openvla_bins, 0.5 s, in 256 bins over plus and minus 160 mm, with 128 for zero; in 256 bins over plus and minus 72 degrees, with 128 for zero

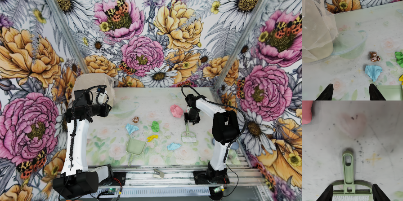R 282 170 940, 0 71 71, 100 3 -2, 53. L -263 39 741, 19 -7 98, 96 20 -17, 52. Camera 884, 0 -64 -77

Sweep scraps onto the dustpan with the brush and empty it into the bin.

128 128 128 128 128 128 142 180 228 127 139 130 128 140
